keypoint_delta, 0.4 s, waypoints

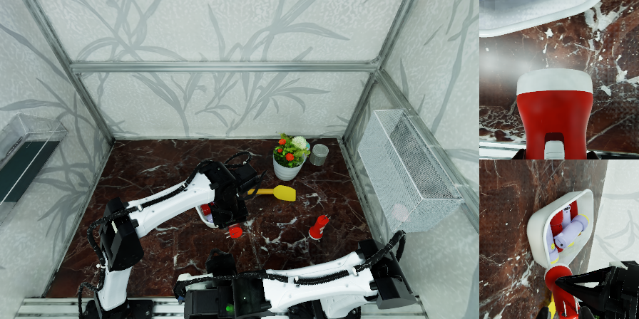R -68 673 226, -32 54 78, -16 -84 52, 19. L -24 727 341, 12 99 -4, 96 -11 27, 38. Camera 880, 0 77 64, 100 1 0

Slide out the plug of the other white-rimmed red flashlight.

R509476486500496506504486508 L538533497494485426568476440
